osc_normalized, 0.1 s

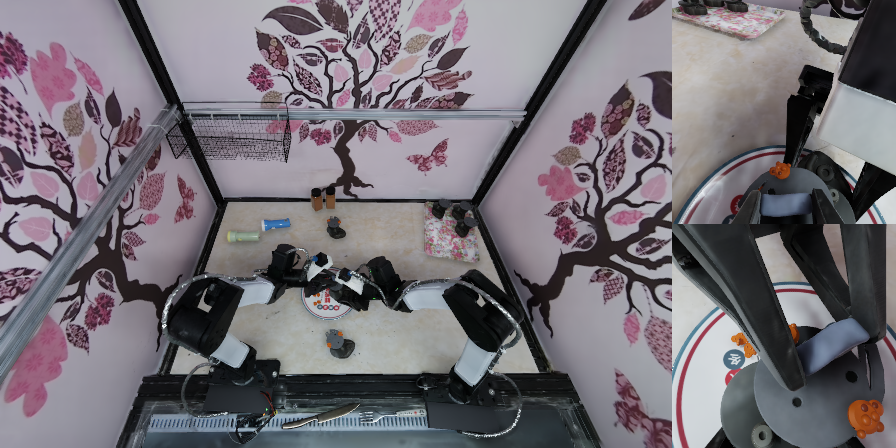R 248 32 57, 14 80 -59, 98 -19 -2, 55. L 271 74 107, 25 -88 -40, -95 -29 6, 29. Camera -145 37 903, 63 4 -78, 7 -100 1

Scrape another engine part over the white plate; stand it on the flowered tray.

[0.001, 0.000, 0.003, 0.000, 0.000, 0.000, 0.70, 0.027, -0.036, 0.001, 0.000, 0.000, 0.000, 1.00]
